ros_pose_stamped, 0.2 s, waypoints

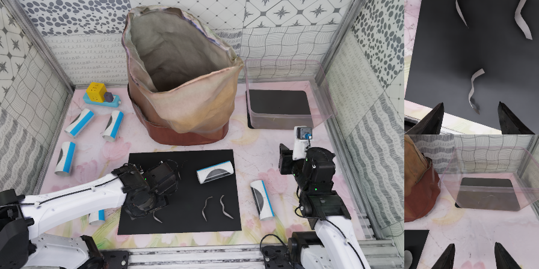R 288 -302 181, 91 1 -42, 1 -100 0, 43. L 159 141 67, 15 7 -99, 36 -93 -1, 65. Camera -88 -40 850, 54 1 -84, -3 -100 -3
right_pose: {position: {x: 0.2881, y: -0.3017, z: 0.1805}, orientation: {x: -0.843, y: -0.004, z: -0.538, w: 0.003}}
right_gripper: {position: 0.0434}
left_pose: {position: {x: 0.1592, y: 0.1411, z: 0.0669}, orientation: {x: -0.979, y: -0.183, z: -0.082, w: 0.022}}
left_gripper: {position: 0.0650}

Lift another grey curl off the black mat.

right_pose: {position: {x: 0.2880, y: -0.3019, z: 0.1803}, orientation: {x: -0.843, y: -0.003, z: -0.537, w: 0.003}}
right_gripper: {position: 0.0441}
left_pose: {position: {x: 0.1641, y: 0.1365, z: 0.0636}, orientation: {x: -0.979, y: -0.183, z: -0.089, w: 0.010}}
left_gripper: {position: 0.0353}
